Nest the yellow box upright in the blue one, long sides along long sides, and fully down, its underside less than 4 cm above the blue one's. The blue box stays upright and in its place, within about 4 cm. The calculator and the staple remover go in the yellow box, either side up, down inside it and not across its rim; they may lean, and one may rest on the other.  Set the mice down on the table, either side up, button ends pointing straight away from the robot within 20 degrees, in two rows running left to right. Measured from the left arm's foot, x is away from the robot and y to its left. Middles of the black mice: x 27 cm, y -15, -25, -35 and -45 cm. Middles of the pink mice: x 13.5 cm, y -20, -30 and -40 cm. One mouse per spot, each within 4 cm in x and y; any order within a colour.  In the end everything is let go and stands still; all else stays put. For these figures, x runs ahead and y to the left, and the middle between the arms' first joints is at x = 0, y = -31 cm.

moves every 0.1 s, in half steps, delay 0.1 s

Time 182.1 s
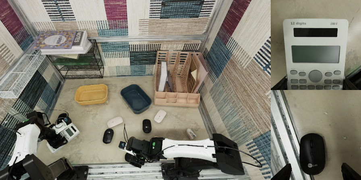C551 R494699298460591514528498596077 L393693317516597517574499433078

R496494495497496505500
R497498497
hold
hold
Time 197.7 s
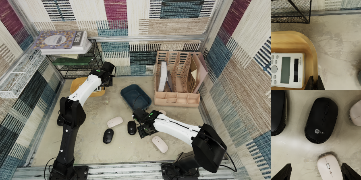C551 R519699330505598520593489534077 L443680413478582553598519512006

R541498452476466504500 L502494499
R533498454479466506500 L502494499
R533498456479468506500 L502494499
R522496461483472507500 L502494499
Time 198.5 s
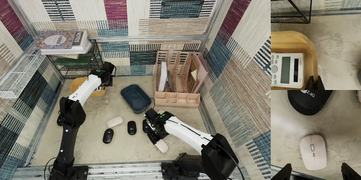C551 R532700322505600506584493553077 L443680413478582553597519512006

R506494476490484509500 L500494500
R506494476490486509500 L500494500
R504494476490486509500 L500496500
R502494479492488508500 L500496500
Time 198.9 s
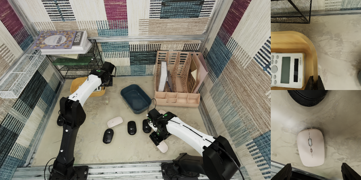C551 R535701320505600503582494557077 L444680413478582553598519512006

R497494480494488510500 L500496500
R493492483494492510500 L500496500
R490492486494494510500 L500496500
R491492488494494510500
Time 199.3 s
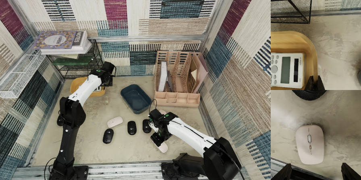C551 R536701319505600502580495559077 L444680413478582553598519512006

R489492489496494509500
R489492489496496509500
R490492492498496509500
R492494494498498507500
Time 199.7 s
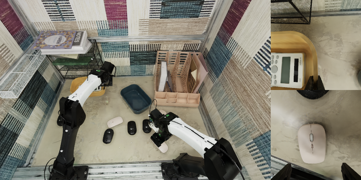C551 R536701318503600501580497560077 L443679413478581554598518512006

R495496497
hold
hold
hold
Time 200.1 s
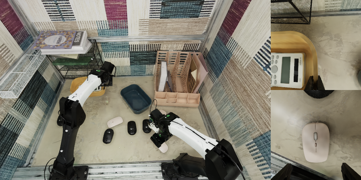C551 R535700317501600499579500561077 L443679413478581554598518512006

R499498504
R499498504
R499498504
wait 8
R501530498501498498500
R502560493501496498500
R504586491
R502596493
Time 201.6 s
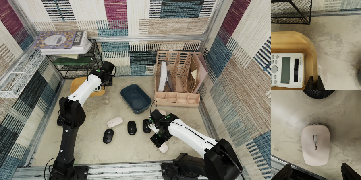C551 R535704317501600499579500561077 L443679413478581554598518512006

R497568503
R492540510505498503500
R492518510507498504500
R497512503
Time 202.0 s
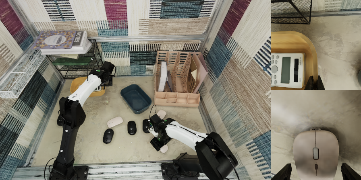C551 R535713317501600498579500561077 L443679413478581554598518512006

R503512495
R506510490
R506510490
R506506490
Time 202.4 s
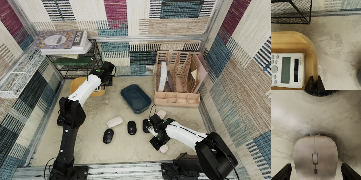C551 R535714317500600500579500561077 L443679413478581554598518512006

R503502495499498498460
R501500498499498498460
R499500498499498498460
R499500498499498498460
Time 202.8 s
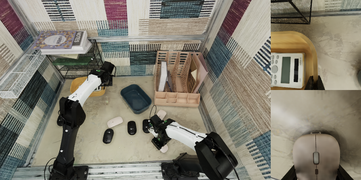C551 R535714317500600499579500561055 L443679413478581554598518512006

R501500498499498498460
R502500499500500500460
R502476499
R500452500
R499422502
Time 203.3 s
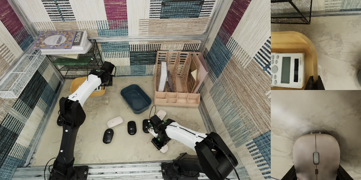C551 R535714316501600499578500562055 L443679413478581554598518512006

R497400505
R501426498
R507460488495500495490
R512488482490500494490
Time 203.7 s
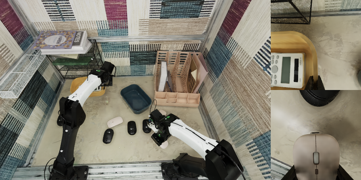C551 R534701319498600503578499562055 L443679413478581554598518512006

R509494487493500496490
R503494495
R500494500
R499494502
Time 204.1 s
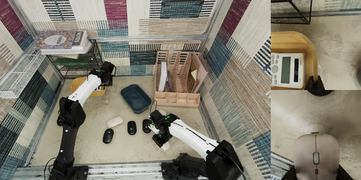C551 R535701316501600499578500562055 L443679413478581554598518512006

R497494503
R499496502
hold
hold
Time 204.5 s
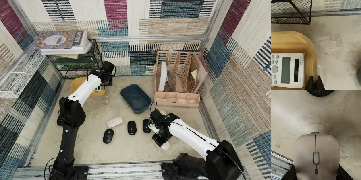C551 R535700317501600499578500562055 L443679413478581554598518512006

hold
R470500498500508500490
R445500494500518500490
R419500491502528501490
R411500493502538501490
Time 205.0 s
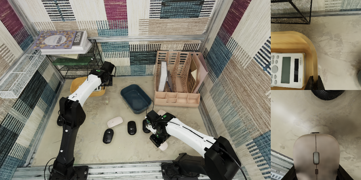C551 R530700316502600498579499562055 L443679413478581554598518512006

R431500498505538503490
R428498501505542505490
R423498498505544505490
R414500497503542503490
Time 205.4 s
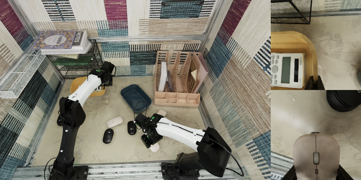C551 R519700314503600498586499551055 L443679413478581554598518512006

R412500495503544503490
R410500496503546503490
R409500492503544503490
R407500492503544503490
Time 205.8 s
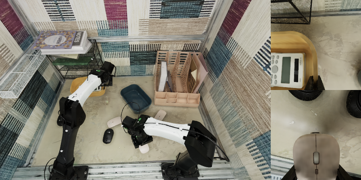C551 R505700313503600499593498537055 L443679413478581554598518512006

R409502492501546504490
R411500491501546502490
R418520489501542502490
R426540487500540500490
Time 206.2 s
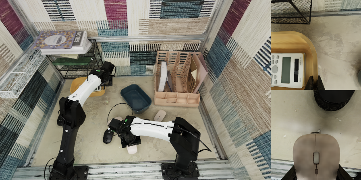C551 R489700312501600499598499519055 L443679413478581554598518512006

R445548488499534498490
R465556493500526500490
R479558500501516504490
R488552501502510506490
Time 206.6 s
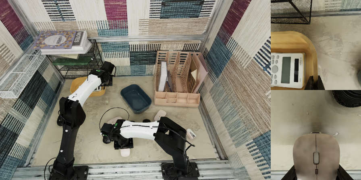C551 R481707311503600499600497507055 L443679413478581554598518512006

R498550499501506502490
R499536498
R499524498
R501516498500504500518
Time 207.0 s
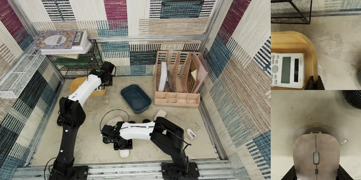C551 R480712311501600499600499505055 L443679413478581554598518512006

R505516496500504500518
R507516496499504498517
R509516495
R507512496
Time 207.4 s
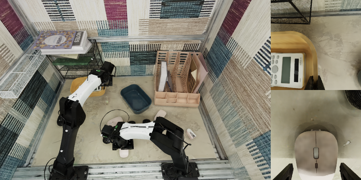C551 R480713311500600499600500504072 L444679413478581554598518512006

R503508497
R501504498
hold
hold
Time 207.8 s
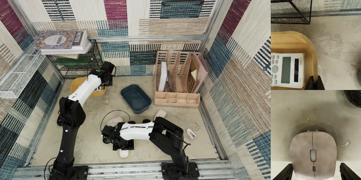C551 R480714311501600499600499503072 L444679413478581554598518512006

hold
R502472499
R502440499
R502424499
R521414509503496503494
R546414516505492505494
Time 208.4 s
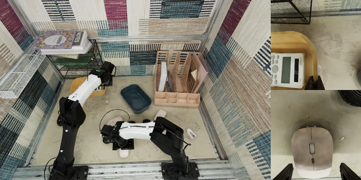C551 R481710311503600498600497503071 L444679413478581554598518512006

R568420521505490505500
R585444529507488502500
R594468532509486502500
R596484534510482499500
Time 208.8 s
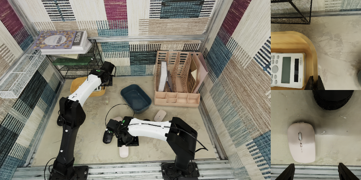C551 R489700313499600500600501505067 L444679413478581554598518512006

R568484529509484502500
R559482534512482505500
R562482537512480507500
R579484538514480506500
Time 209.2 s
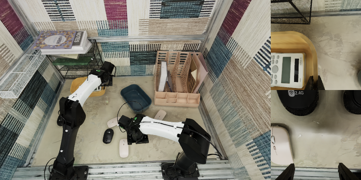C551 R502700316500600501600500510067 L444679413478581554598518512006

R559482534514484506500
R557482532514482506500 L523500487496510499495
R561486533514480505500 L547498475494520500495
R567488533512482505500 L557498468492524500495
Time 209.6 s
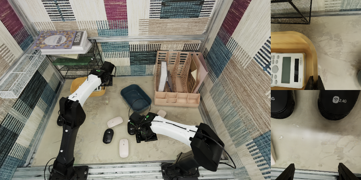C551 R514700319499600503599501514067 L444679413479582554598518511006

R569486533512482505500 L575494457490532501495
R564484530512480505500 L580486453489536499495
R557486526512480505500 L568482454491536498495
R554488523512480505500 L567480450491536498495
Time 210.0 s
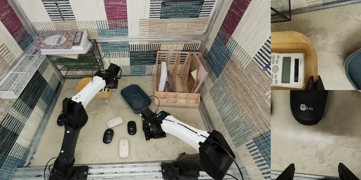C551 R526700323498600506598501517067 L456681408487584553598518496006

R553488521510480506500 L569482448492538500495
R547488518509482504500 L564482455494536500495
R547488518510480506500 L572486451494538500495
R548488516509480504500 L575488448494540500495
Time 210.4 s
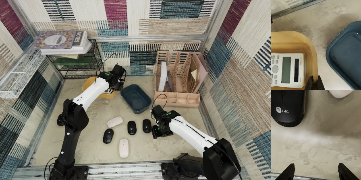C551 R535699326497600509598501521067 L467679401496585552596517479006

R545490513509482504500 L568486452494536500495
R543488513509482504500 L572484451496538499495
R544490511510482506500 L574482451497540497495
R541490512510484506500 L567480457499536496495
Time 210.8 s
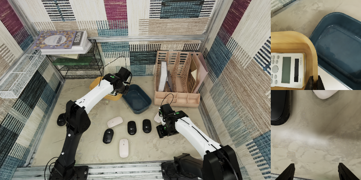C551 R544699328496599510597501525067 L478679395505587549591516462006

R542490511509482504500 L573478455501538496495
R541488512509480504500 L577478456503540495495
R536490511509482504500 L574478459505536495495
R540490510510482506500 L580478459506538492495
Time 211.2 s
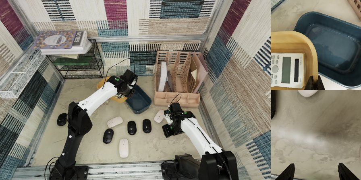C551 R552699329495599511596502527067 L489679388514587547583516446006

R540490510512480505500 L582480459508540492495
R538488510512482505500 L575480463508536492495
R538488510511480503500 L579480462509538489495
R541488512513480503500 L585480462511540489495
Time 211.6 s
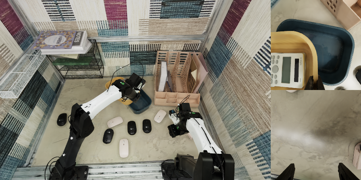C551 R559699329494599512595502530067 L500680381522587544572516433006

R539488512513482503500 L578480468511536489495
R547488514513482503500 L573488472511534489495
R554488516513480503500 L568498475511530489495
R565486519513480503500 L548510485508522492495
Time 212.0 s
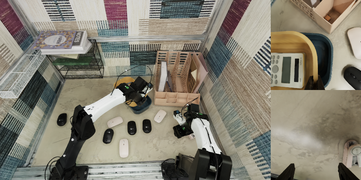C551 R567700329492599514594503533067 L510680375531585543561517423006

R563482524517476502500 L533506493506514492495
R553478527519476501500 L523498502508510490495
R542478526519478501500 L518490505508506490495
R535480523516480500500 L516486504506506490495
